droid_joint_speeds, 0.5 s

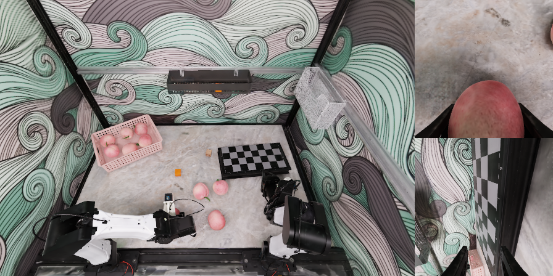R joints -16 86 10 56 -19 83, 338 -337 83, 94 9 -32, -32 -3 -95, 37. L joints -75 90 43 -38 -35 -78, 159 84 41, 58 6 -81, 10 -100 -1, 67. Camera -124 -68 902, 65 0 -76, 0 -100 0

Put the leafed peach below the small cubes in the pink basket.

[0.00, 0.00, 0.00, 0.00, 0.00, 0.00, 0.62, 0.06, -0.30, 0.27, -0.53, 0.01, 0.08, 0.35]
